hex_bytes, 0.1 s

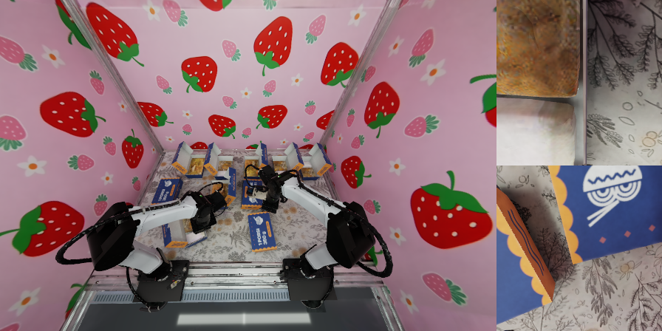R 99 688 332, -8 99 14, 25 -12 96, 74. L -212 748 233, -17 99 -2, 88 16 44, 2. Camera 800, 0 77 64, 100 0 0

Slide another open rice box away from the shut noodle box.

8008008008008008003A38907A481A80E7F57AFFFF
